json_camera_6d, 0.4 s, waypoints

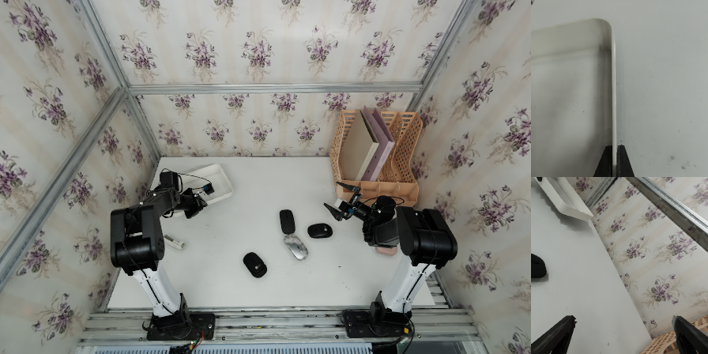R 257 67 921, -75 -48 46, 43 -88 -22, 90. L -247 110 982, 46 15 88, 45 81 -38, 2. Camera 895, 0 -64 -77
{"right": {"position": [0.257, 0.067, 0.921], "rotation": [-0.506, -0.032, -0.862, 0.429, -0.876, -0.219], "gripper": 0.090}, "left": {"position": [-0.247, 0.110, 0.982], "rotation": [0.764, -0.570, -0.302, 0.453, 0.808, -0.377], "gripper": 0.002}}

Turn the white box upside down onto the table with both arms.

{"right": {"position": [0.224, 0.054, 0.927], "rotation": [-0.364, 0.453, -0.814, 0.122, -0.843, -0.523], "gripper": 0.090}, "left": {"position": [-0.093, 0.112, 0.903], "rotation": [0.788, -0.406, -0.464, 0.216, 0.887, -0.409], "gripper": 0.000}}
